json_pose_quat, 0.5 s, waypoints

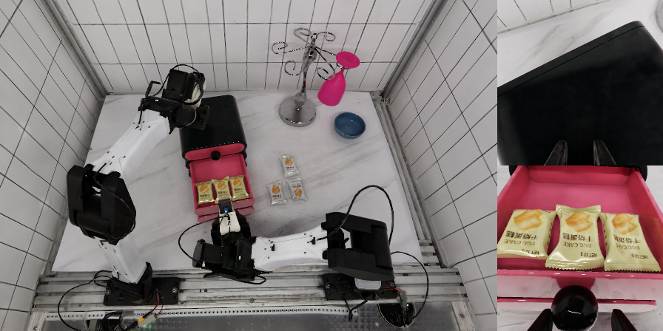R 186 65 89, 86 14 -49, 17 -98 3, 46. L 469 149 201, 60 -19 -78, -31 -95 0, 22. Camera -109 22 884, 50 -2 -86, -3 -100 1
{"right": {"position": [0.186, 0.065, 0.089], "rotation": [0.031, -0.859, -0.083, -0.504], "gripper": 0.046}, "left": {"position": [0.469, 0.149, 0.201], "rotation": [0.051, 0.931, -0.147, 0.330], "gripper": 0.022}}

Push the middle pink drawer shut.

{"right": {"position": [0.186, 0.071, 0.101], "rotation": [0.042, -0.842, -0.075, -0.532], "gripper": 0.047}, "left": {"position": [0.464, 0.149, 0.178], "rotation": [0.045, 0.941, -0.151, 0.300]}}
